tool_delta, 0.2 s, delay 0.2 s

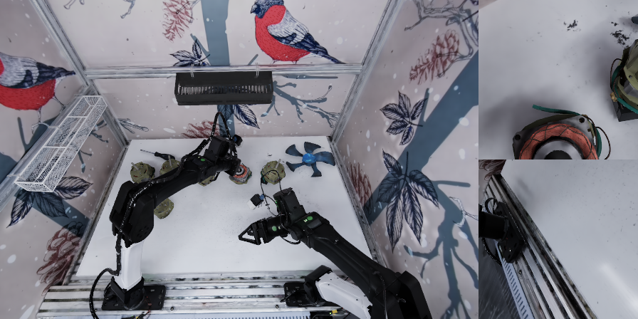R 16 722 275, -85 53 -2, 44 74 51, 64. L -20 714 578, 45 67 59, 80 -1 -60, 8. Camera 880, -1 77 64, 100 1 0

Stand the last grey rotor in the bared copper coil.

R500500500500500500501 L496501506500500500492
